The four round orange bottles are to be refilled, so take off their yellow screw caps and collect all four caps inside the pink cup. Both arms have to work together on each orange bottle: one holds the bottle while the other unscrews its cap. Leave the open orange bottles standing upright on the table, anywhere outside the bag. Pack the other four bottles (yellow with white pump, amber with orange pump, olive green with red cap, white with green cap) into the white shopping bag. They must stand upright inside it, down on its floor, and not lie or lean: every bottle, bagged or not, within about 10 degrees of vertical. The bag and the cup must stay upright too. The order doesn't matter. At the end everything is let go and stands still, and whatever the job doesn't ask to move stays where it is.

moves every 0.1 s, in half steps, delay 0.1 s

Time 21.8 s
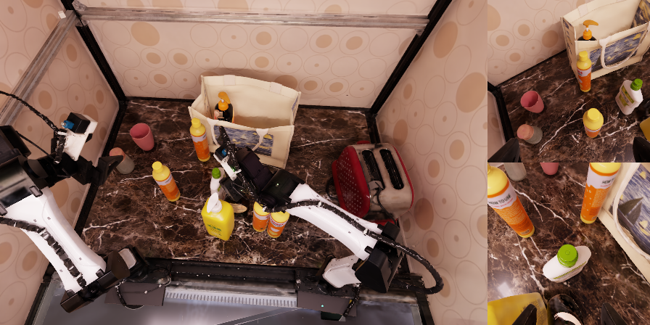C559 R486689349451572549572501569055 L416638344541554574581515444095

R443544559511502513500
R441544563509502511500
R447542557507500507500
R464522545507500507500
R473514534504500506500
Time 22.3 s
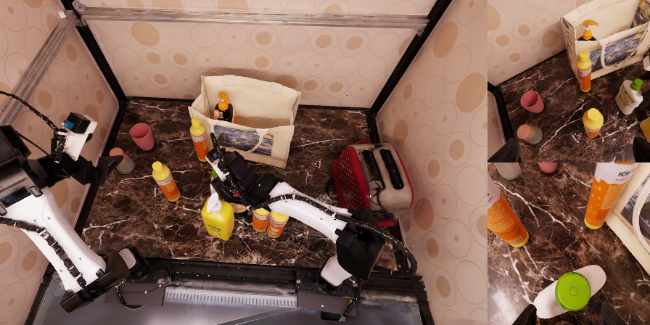C559 R477698357448568553573502569055 L416638344541554574581515444095

R486522521
R493526511
R500528504496498494500 L502502498
R502530502493498493500 L502502498
R502530502493498493500 L502502498
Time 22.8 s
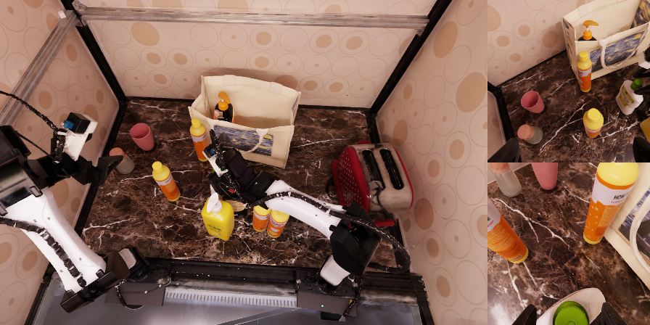C559 R475697360447565554573502568055 L416638344541553574581515444095

R502530500493498493500 L502502498
R504528500493498493500 L502504498
R508528495493498493500 L502504498
R507528493493498493500 L500502498
R507528491493498491500 L500502498
